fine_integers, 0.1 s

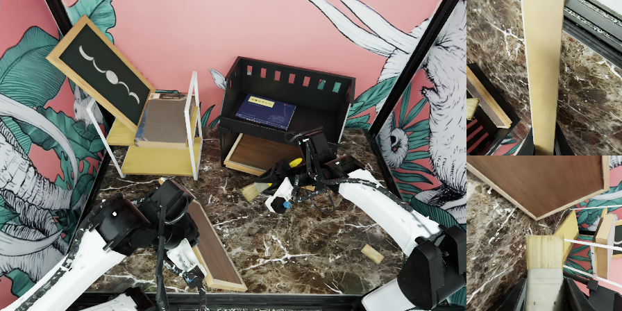R 308 -34 223, 14 78 -61, 36 53 77, 37. L 133 150 231, 18 -38 -91, -47 78 -42, 14. Camera -120 52 880, 63 0 -77, 1 -100 0
30775,-3364,22303,-6080,-27114,-13732,3708,13250,14986,23063,-7858,28888,-6428,1401

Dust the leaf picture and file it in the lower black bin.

31491,802,21812,-6199,-27331,-12539,0,15661,11750,24541,-7546,27157,-8721,0
